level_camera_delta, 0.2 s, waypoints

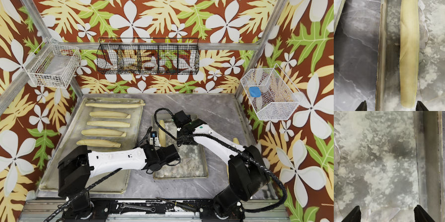R 105 769 423, 7 94 34, 100 -5 -6, 54. L -54 778 359, -5 79 62, 99 -2 11, 52. Camera 881, 0 78 63, 100 0 0

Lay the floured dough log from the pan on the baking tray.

R578497474512502504499 L521492571486507501501
